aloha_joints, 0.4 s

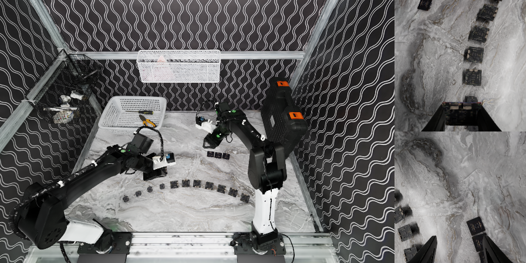R joints 17 115 100 -57 -25 -38, 411 -110 132, 12 47 -87, 86 -49 -14, 56. L joints -31 81 58 -41 20 45, 256 91 132, 18 -49 -85, -98 -20 -8, 37. Camera -125 -62 879, 63 0 -78, 0 -100 0
[-0.544, 1.422, 1.008, -0.708, 0.343, 0.789, 0.40, 0.298, 2.012, 1.737, -1.002, -0.429, -0.666, 0.61]

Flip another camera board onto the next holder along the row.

[-0.647, 1.575, 1.123, -0.943, 0.102, 0.712, 0.34, 0.347, 2.246, 2.007, -1.254, -0.154, -0.897, 0.61]
